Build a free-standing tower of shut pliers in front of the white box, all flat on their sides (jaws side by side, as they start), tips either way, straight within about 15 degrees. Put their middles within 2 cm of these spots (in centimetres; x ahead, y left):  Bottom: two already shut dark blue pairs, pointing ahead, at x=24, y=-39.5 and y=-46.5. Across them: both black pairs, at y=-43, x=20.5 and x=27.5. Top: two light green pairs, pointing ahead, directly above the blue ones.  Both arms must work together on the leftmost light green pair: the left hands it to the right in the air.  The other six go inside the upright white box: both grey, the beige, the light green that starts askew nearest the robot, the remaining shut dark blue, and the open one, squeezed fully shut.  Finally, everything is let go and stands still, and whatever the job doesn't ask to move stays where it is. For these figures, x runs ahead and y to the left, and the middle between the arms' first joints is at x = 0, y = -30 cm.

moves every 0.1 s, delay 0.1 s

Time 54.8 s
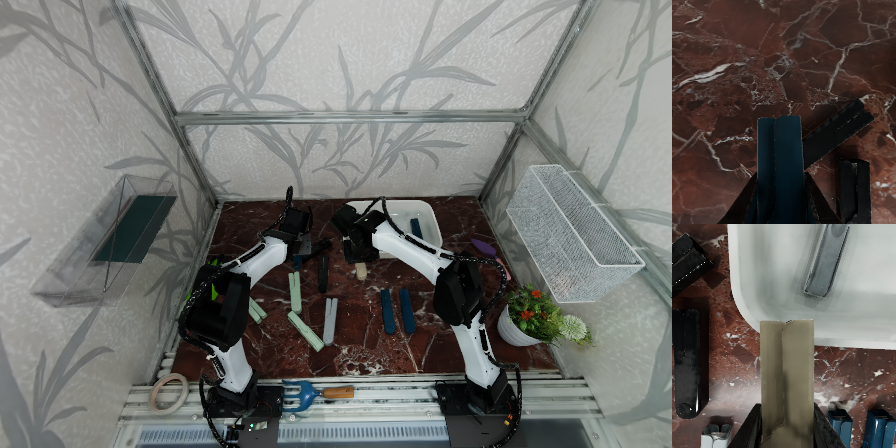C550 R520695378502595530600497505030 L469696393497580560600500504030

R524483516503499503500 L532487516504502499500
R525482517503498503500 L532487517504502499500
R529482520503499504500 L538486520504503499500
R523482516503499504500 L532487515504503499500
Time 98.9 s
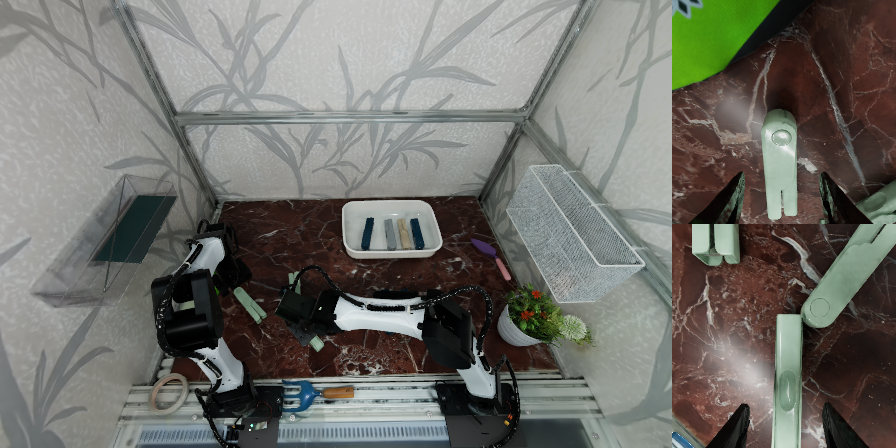C550 R475707326471592525570503571049 L422707356501600501571499570054

R500504504504503499500 L502503497
R500504504504503499500 L502502498
R500502503503502500500 L502502498
R500501503 L501502498
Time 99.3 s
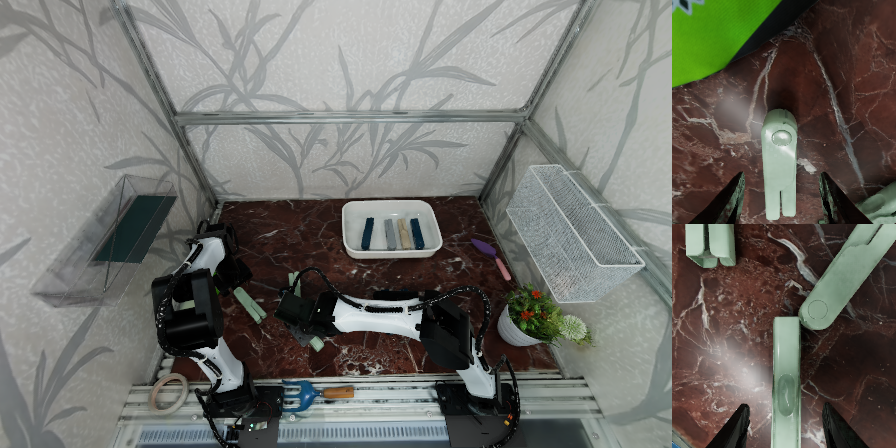C550 R475708327472592529571500570049 L423708356501600501570499571054

R501500501 L500501498
L500501498
L500501498
L500501498
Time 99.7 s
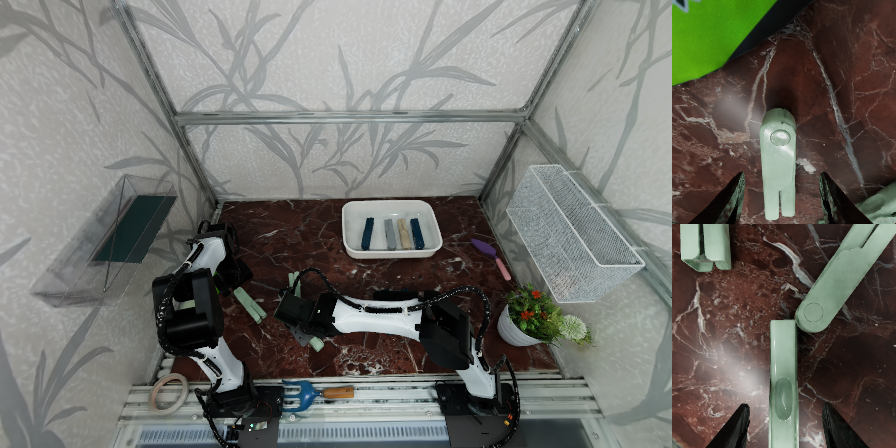C550 R475708328472591530572499569049 L423708356500600500570499571054

L500501498
L500501498
L500501498
L500501498
R499510499 L501511496
R499522499 L502521493499501499500
R498530499 L502529495
R497533500 L500530501
R495529500 L499525507504501500500
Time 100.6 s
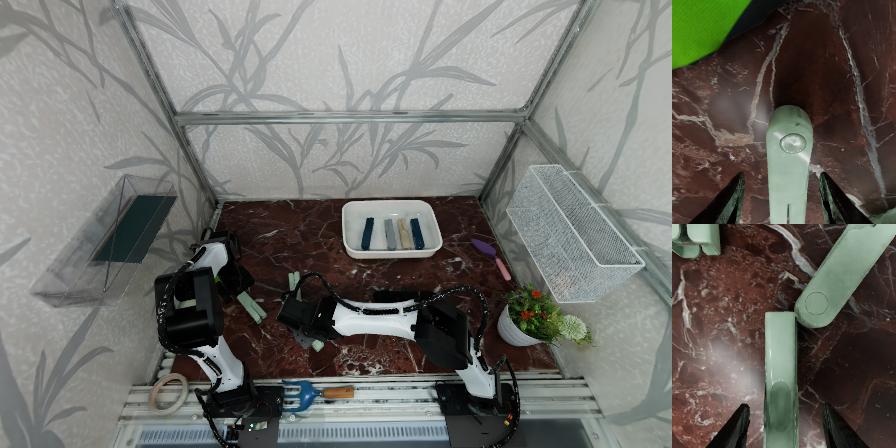C550 R476714327473592530572499569049 L423715352501600496570502571054

R494523500 L499520509505501501500
R494512501 L498511510505501501500
R494506501 L498505509504501501500
R496503500500500501495 L498502507503501501495
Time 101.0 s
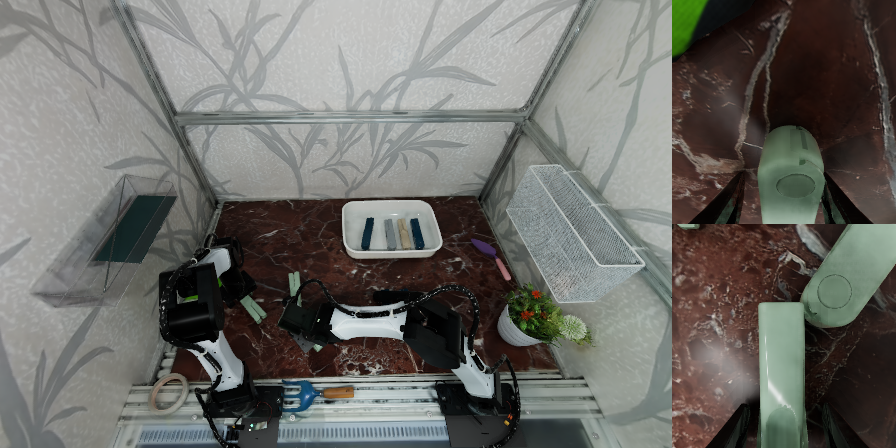C550 R476720327472591530572499569049 L423721353501600497570501571054

R498504500500500500495 L499501505502501500495
R499504499499500499494 L499501504502501500494
R499504500499500499494 L500501503501501500494
R499503500499500500494 L500501502501501500494
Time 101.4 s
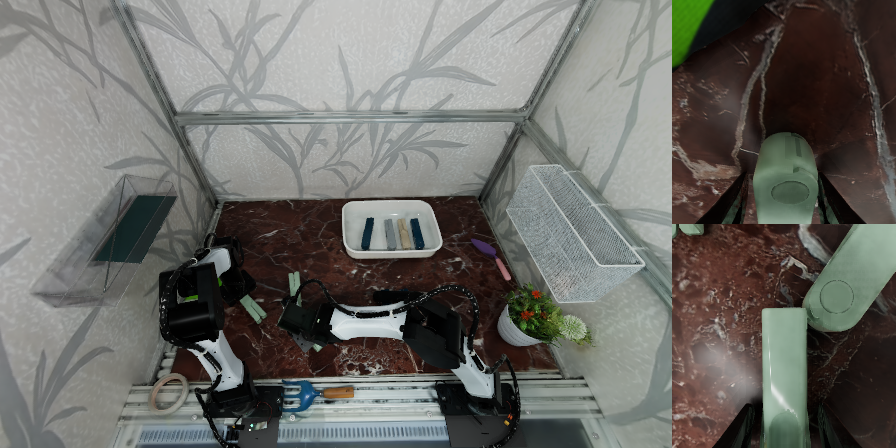C550 R475720327472591530572499570042 L423721354501600499570500571047

R499503500500500500494 L500500501501501500494
R500503500500500499494 L500500500500501500494
R501503500500500499494 L500500500500501500494
R501503500499500499494 L500500499500500500494
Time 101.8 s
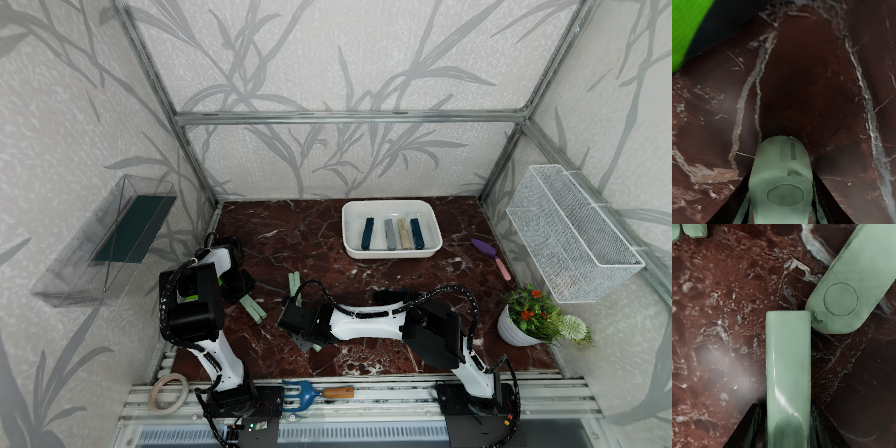C550 R474720327471591530572500570033 L423721355501600500571499571038

R502503500499500499494 L500500499500500500494
R503503499499500499494 L500500499499500500494
R503503499499500499494 L500500498499500500494
R503503499499500499494 L500500498499500500494
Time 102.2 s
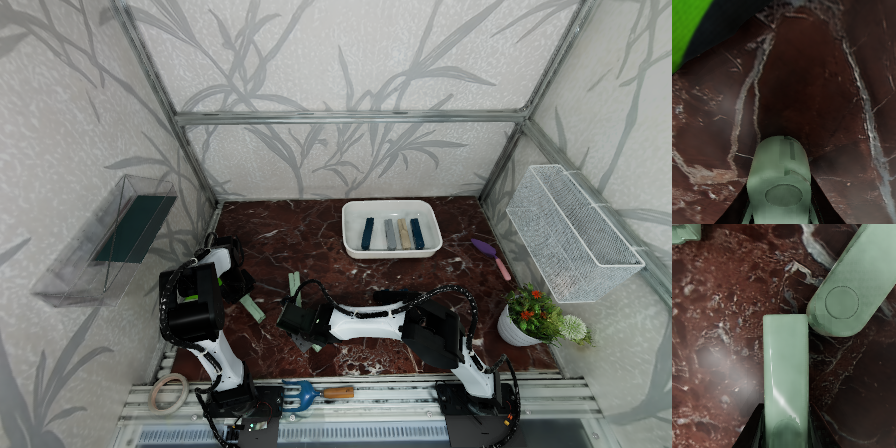C550 R474720328471591530572500570026 L423721355501600500571499570032

R503503499499500499495 L500500498499500500495
R503502499499500499495 L500500498499500500495
R503488499499500499507 L500493498499500500507
R503474499 L500486498
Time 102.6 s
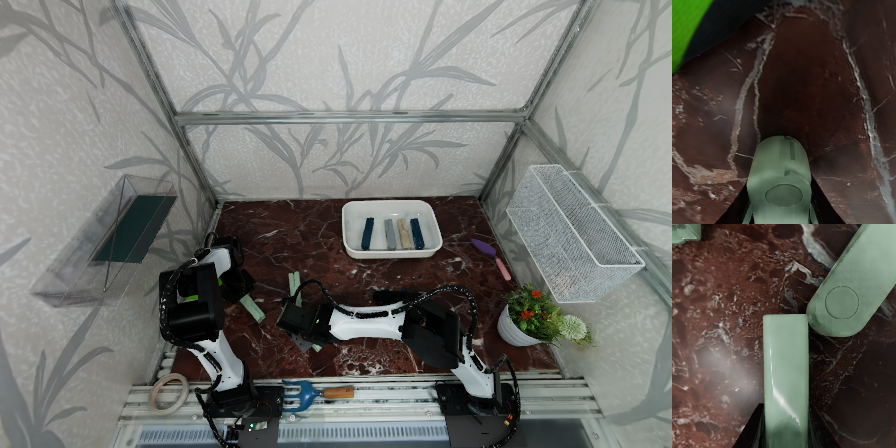C550 R474720328471591530572500570026 L423721355501600500571499570032

R504460502 L500479499
R504447505 L500473501
R502437507501500503500 L499468505
R507434518503500506500 L501465507504500500500
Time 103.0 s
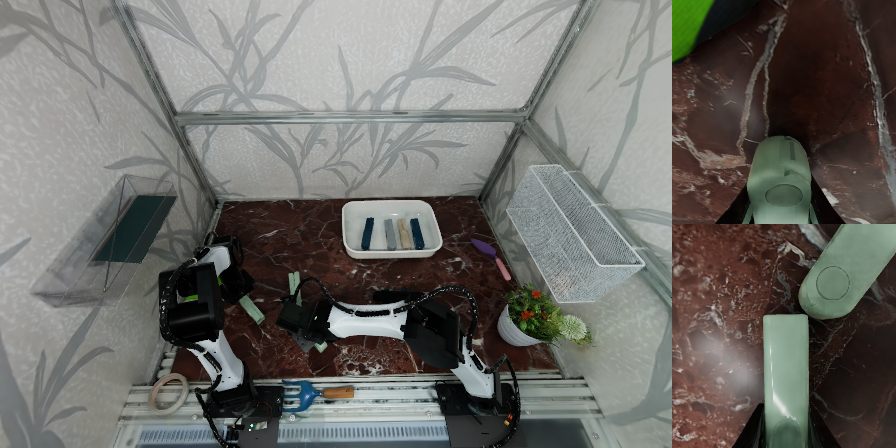C550 R477718327478594527572497570026 L423719353501600496571502570032

R513435527504500508500 L503462506505500500500
R520440533504500508500 L504461506505500500500
R514452525504499507500 L504469505504500500500
R517463523503498505500 L511473506504501500500
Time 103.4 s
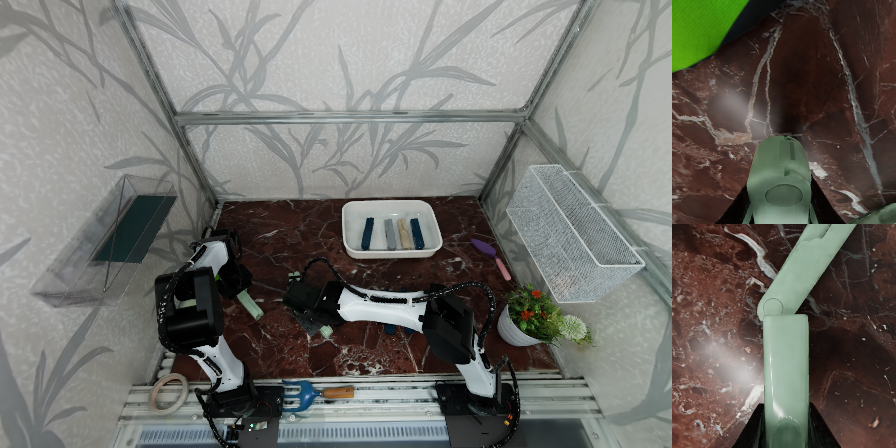C550 R482706335477593528574498567026 L424711353501600497571502570032

R520469523503497504500 L518476507504501499500
R524468527503497505500 L523474508505501499500
R517466524504498506500 L516475509506500499500
R516464526505498507500 L517476509507499498500
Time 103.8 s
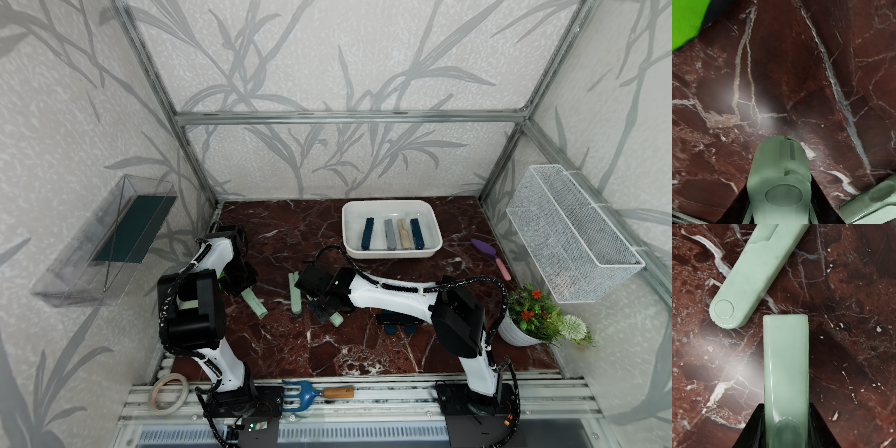C550 R491705342479594526575498566026 L429708354501600496574502567032

R517465527505497507500 L520478510507499498500
R522467529505496507500 L526478511507500497500
R516468524505497507500 L520479511507499497500
R516467527506497507500 L520479511507498497500
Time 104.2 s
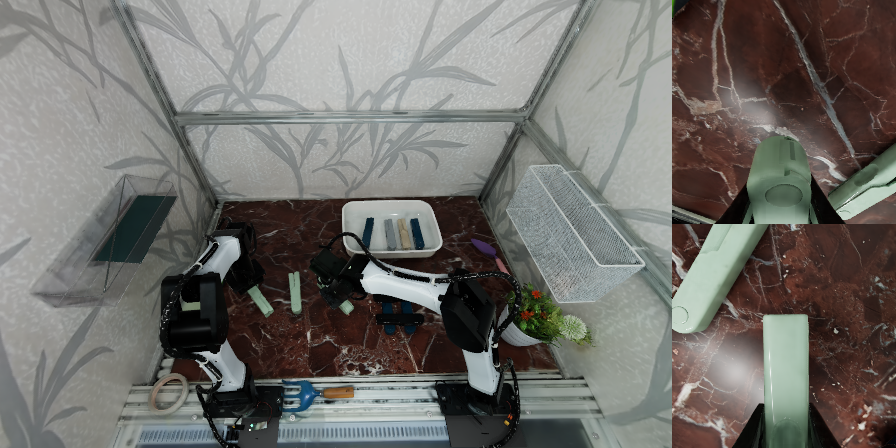C550 R499703350480594526576499565026 L435706354501600497577501564032

R515467528506497507500 L521479510507498497500
R519467531506496507500 L527478511508500497500
R515468525507497507500 L522480510508499497500
R517467526507497507500 L521480511508499497500
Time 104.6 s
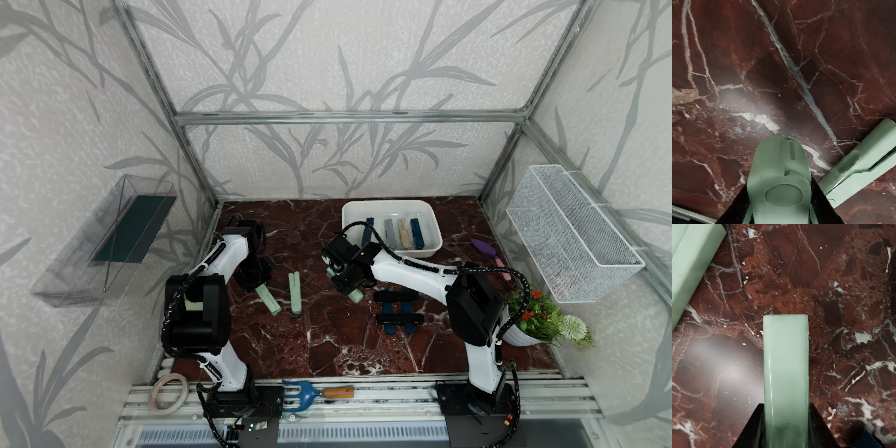C550 R506703358480595525577499564026 L441704355502600498578500563032

R518467527507497507500 L522480511507499497500
R520466532507496507500 L527479512508500496500
R515467526507497506500 L522481511507499496500
R515466528508497506500 L521482510507498496500
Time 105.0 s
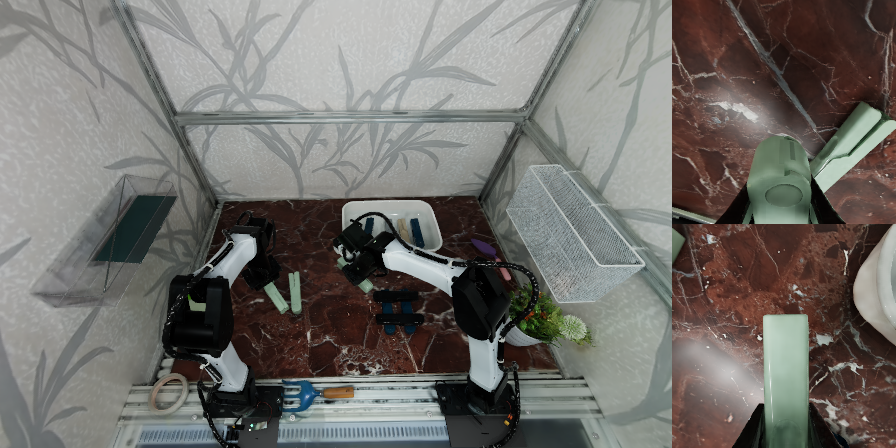C550 R515702366479595525578500563026 L447703356503600500580498560032

R514464530508496506500 L523481511507498496500
R517463535508496507500 L529481512507500496500
R513465530508497507500 L523482511507499496500
R515470530507497505500 L522483511506499496500
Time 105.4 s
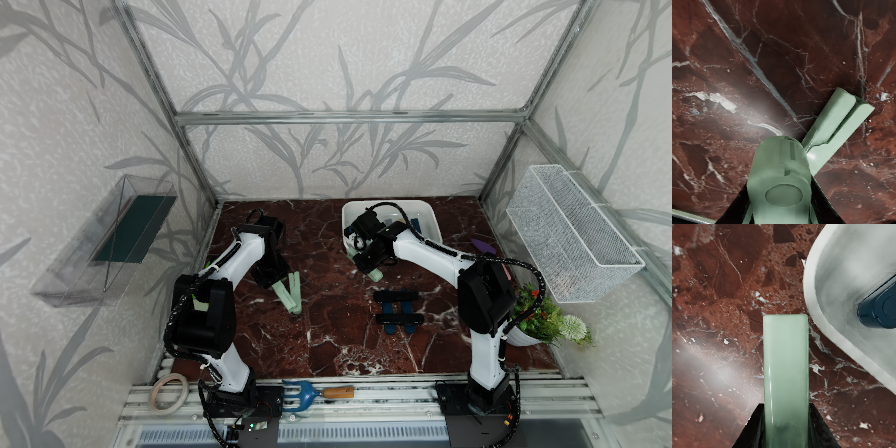C550 R523699374478594526578501562026 L454701357504600502581496558032

R516474529506496504500 L523485510506499496500
R518474534506496504500 L528484512506500496500
R513478528506496504500 L524486510505499496500
R517481528505497503500 L523487511505499496500
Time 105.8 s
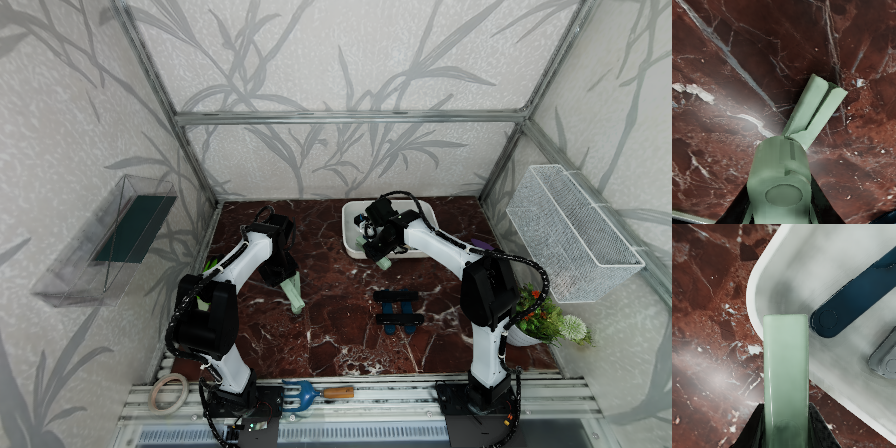C550 R530696383477593528579501562026 L460699358505600505583493556032

R518480528505496503500 L524489511504499496500
R519478534505496503500 L529489511504500496500
R514478527505497503500 L523489510504499496500
R517479528505497502500 L523489510504499495500
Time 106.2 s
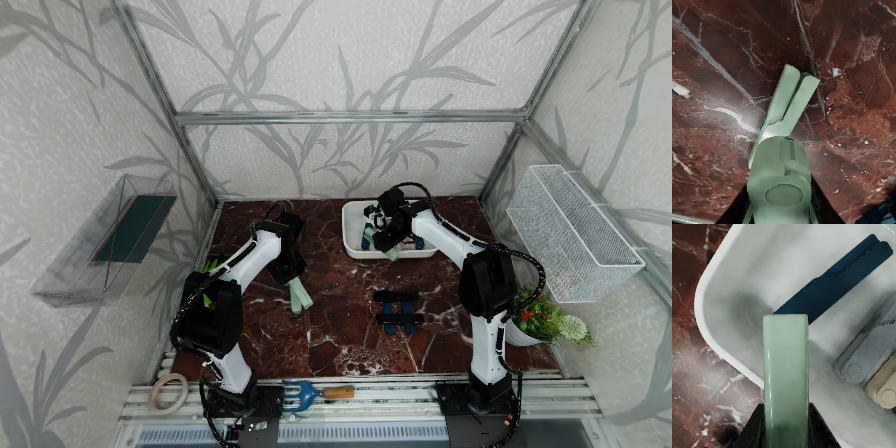C550 R539695393477593529580501560026 L468698359506600506584492553032

R518480527505496502500 L524489510505499495500
R521479533505496503500 L530489512505500495500
R516481525505497503500 L526490511505500495500
R519482526505497502500 L526491512505500495500
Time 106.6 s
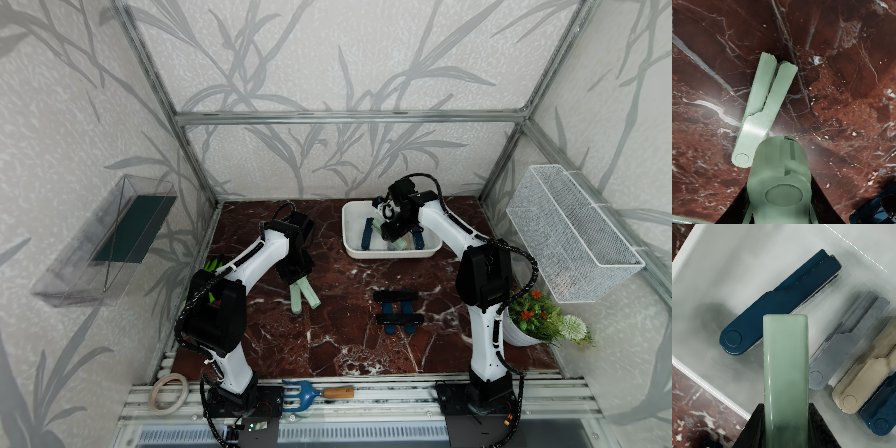C550 R545694400477593529580501560026 L473698359507600507585491552032

R518482525504497502500 L526491512505499495500
R517482530505496502500 L529491513505500495500
R515483524505496502500 L526491512505500495500
R515488518504497502500 L520494512505499495500
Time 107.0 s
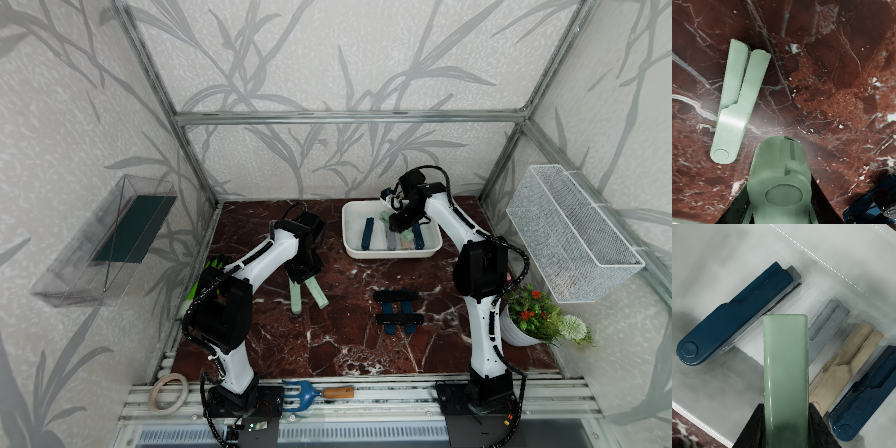C550 R552694408477593529580501559026 L479698360508599507586490550032

R510490514504496502500 L516497511505498495500
R506491514504496502500 L515498511504498495500
R504491514505496502500 L515499511504499496500
R502489512505497502500 L513500509503499496500
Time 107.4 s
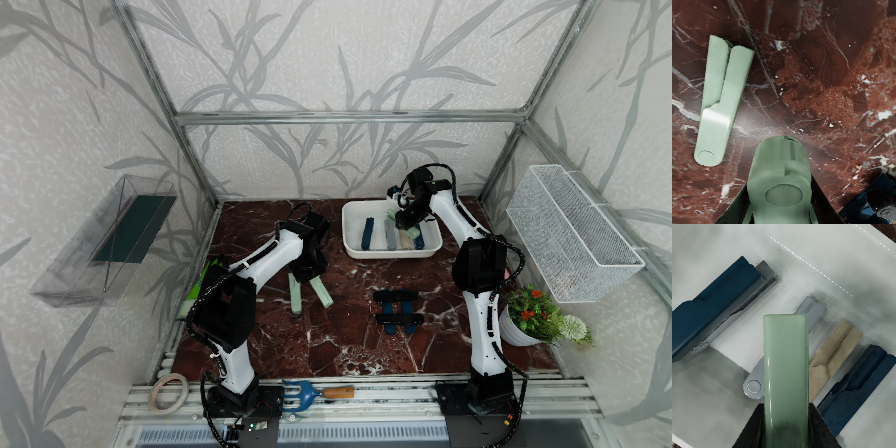C550 R558697412477593528581502559026 L482699361509599509586488549032

R501487511505497502500 L512498509504499496500
R503486512506498502500 L511497509504498496500
R503486513506498503500 L511498508504498496500
R503487512506498503500 L511499507503499496500
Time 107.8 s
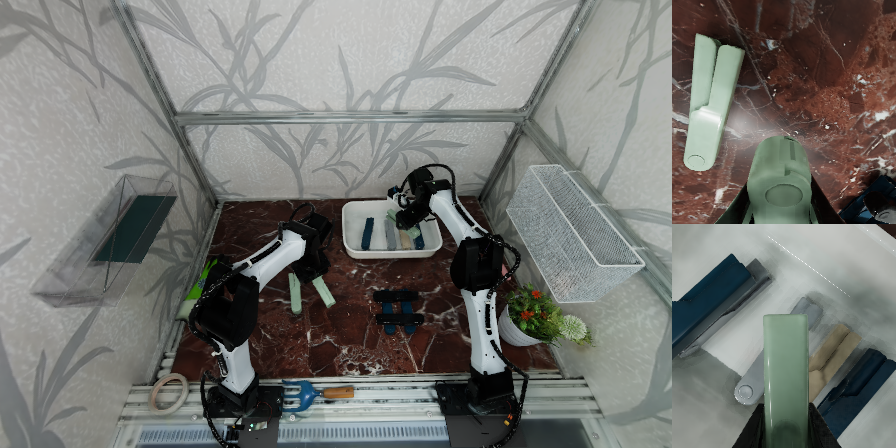C550 R559699414477593527580502560026 L484700361509599509587487548032

R501486512506497502500 L509500506502499497500
R499485510506497502500 L508500505502499497500
R497482509507497502500 L507498504502498497500
R497481507506497502500 L506497504502498497500
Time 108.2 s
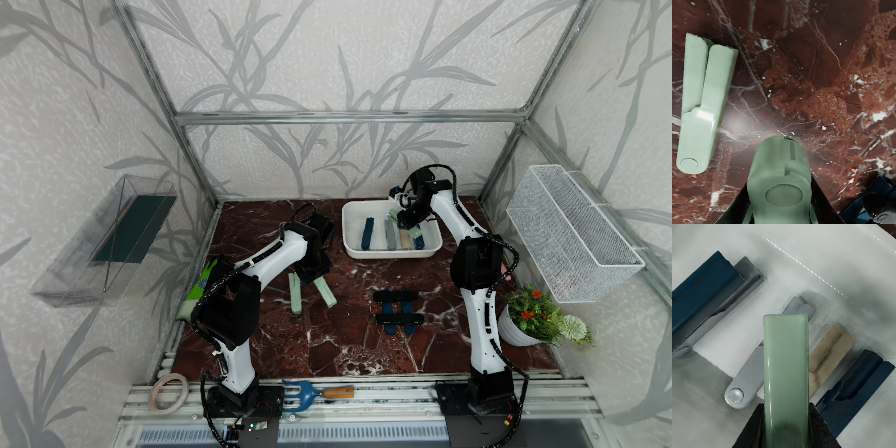C550 R560700415477593527580502559026 L485701362510599510587487548032

R497481507506497502500 L506497504502498497500
R497481507506497502500 L505497504502499497500
R497484506505498502500 L505497504502499497500
R499488504504499502500 L504497502
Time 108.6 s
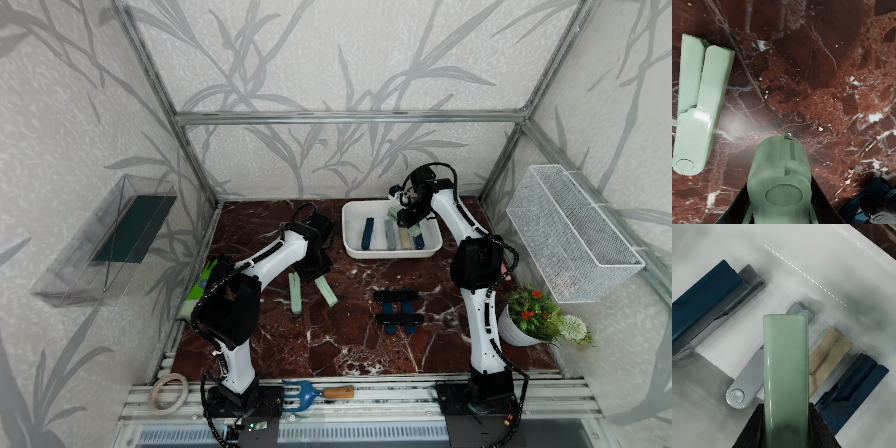C550 R560698416476593529579502561026 L485701363511599511586485549032

R500490503503500501500 L503497501
R500491502503500501500 L502498500
R500492502 L501498500
R499492501
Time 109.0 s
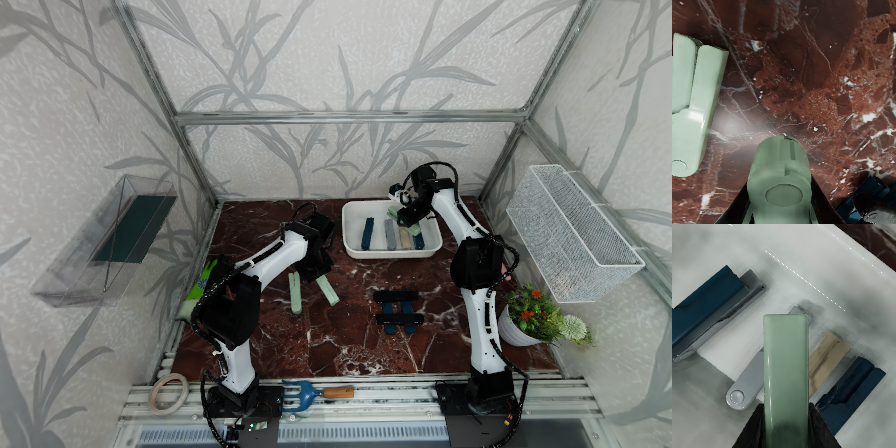C550 R560698416475592530579502561026 L486700363512599512585484549032

R500493500
R500493499
R500494499
R500496499
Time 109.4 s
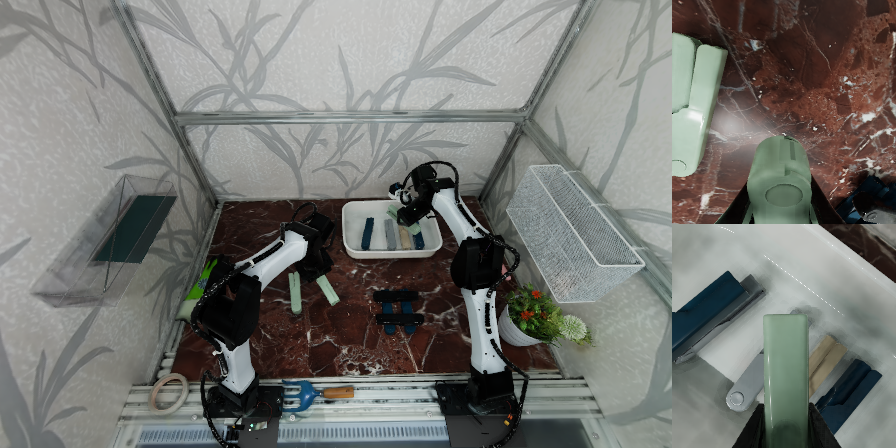C550 R560696417474591531579501562026 L487700363512599512585483549032

hold
R500503498
R500504498
R500502499
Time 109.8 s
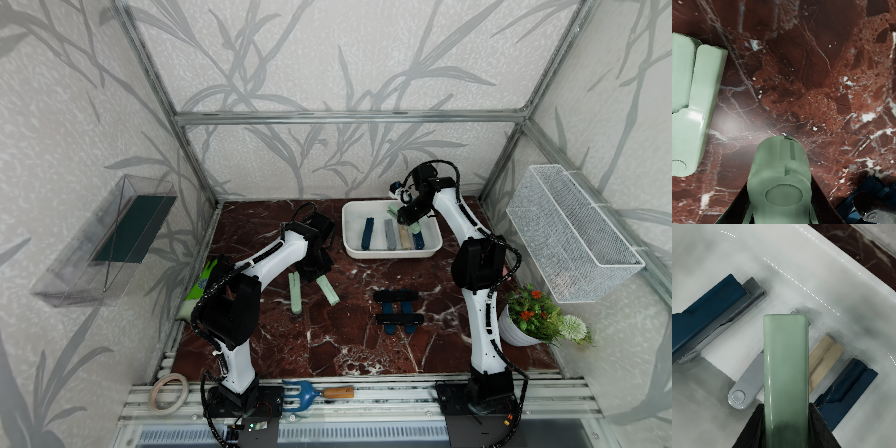C550 R560696417474591531579501562026 L487700363512599512585483549032

hold
R500498501
R500498501
R500498501
R500498501
R500498501
R500498501
R500498501
R500498501
R500511501
R499524501
R500534500
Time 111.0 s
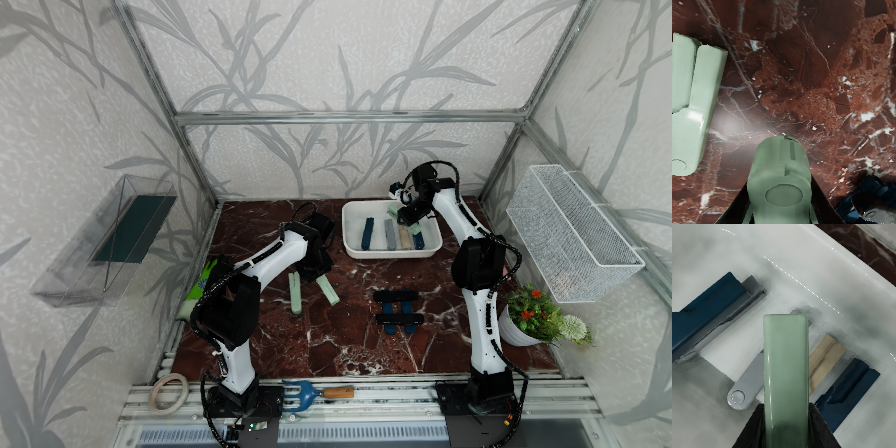C550 R560697417474591532579501562026 L487700363513598512585483549032

R500539500
R499532503
R499526504
R499516504
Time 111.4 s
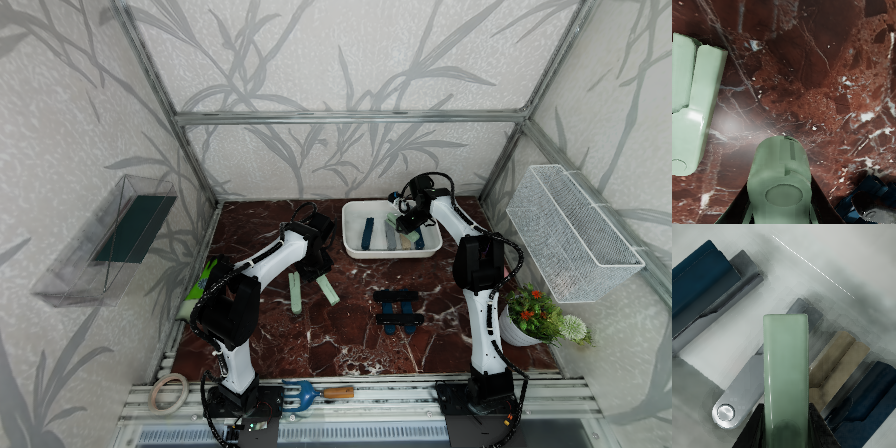C550 R560707416474592531579501562026 L487700363513598512585483549032

R500513501
R500510499499500500519
R500510497499500499519
R501510496498500499512
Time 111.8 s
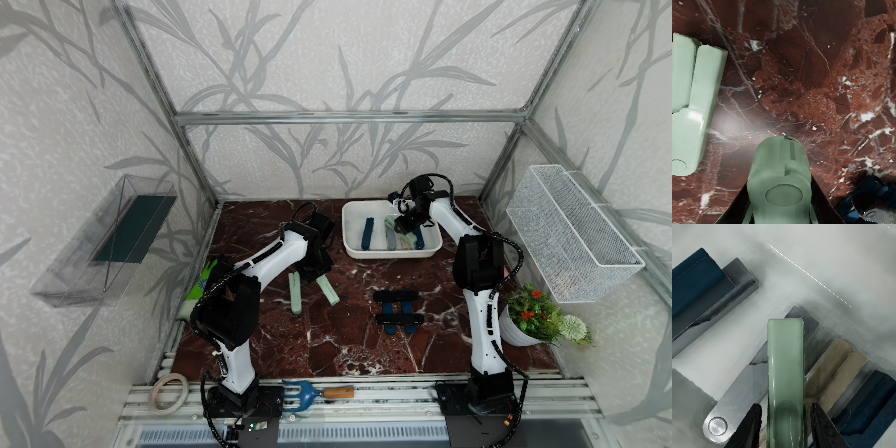C550 R559707418474591533579500562038 L487700363513598512585483549032

R501511495
R501509496
R501507497
R501490498
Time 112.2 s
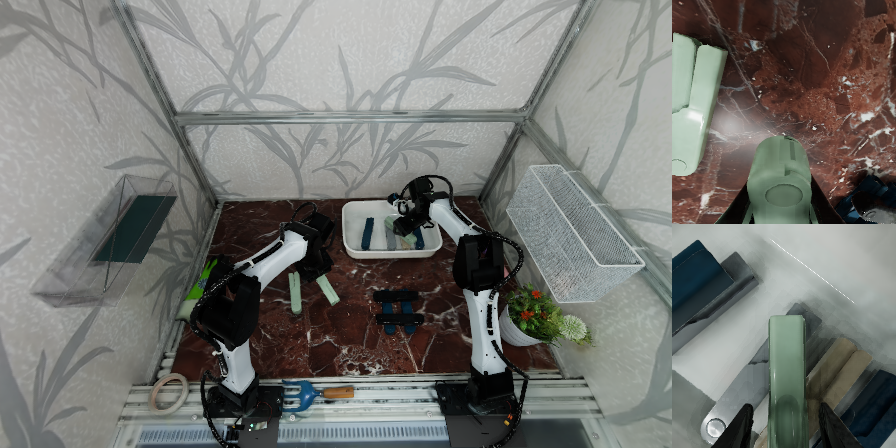C550 R560709417474591532579500562045 L487700363513598512585483549032

R501474499
R493456489502500500517
R485445479505501501517
R479458465505501502509
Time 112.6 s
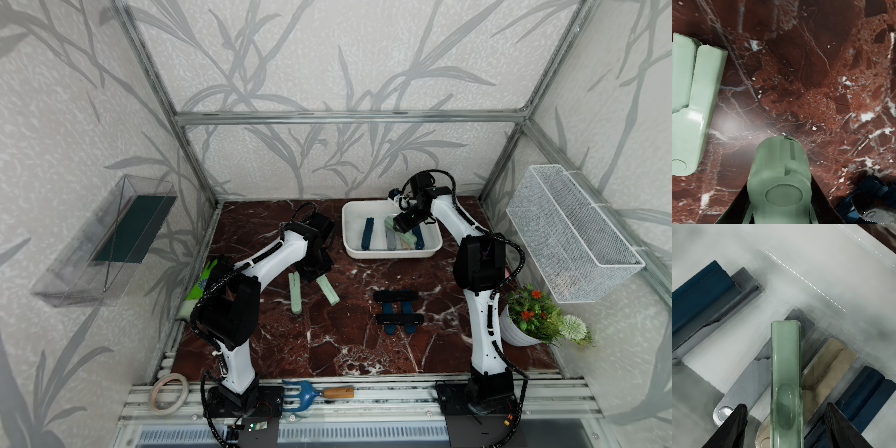C550 R559699415474590534579499561061 L487700363513598512585483549032

R472470462506501503500
R470483466508502503500
R479493481507503502500
R480496484509504503500
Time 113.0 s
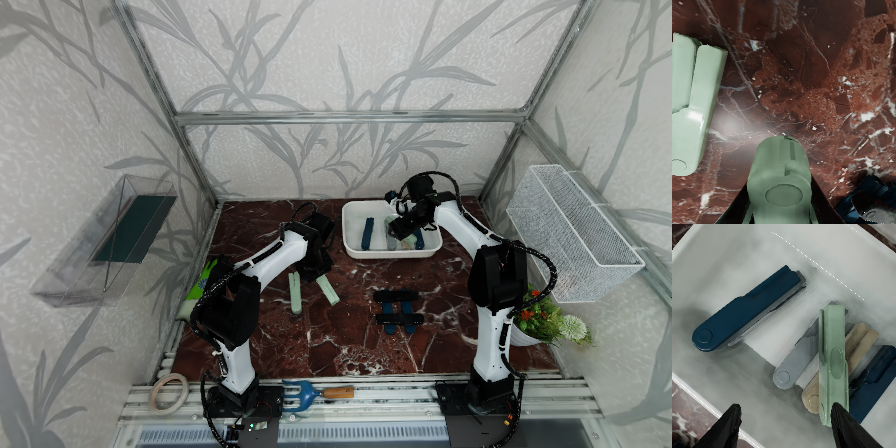C550 R550692400471588537578499563061 L487700363513598512585483549032

R479495484511504503500
R476494476511504504500
R477489485511504504500
R476488487512504504500
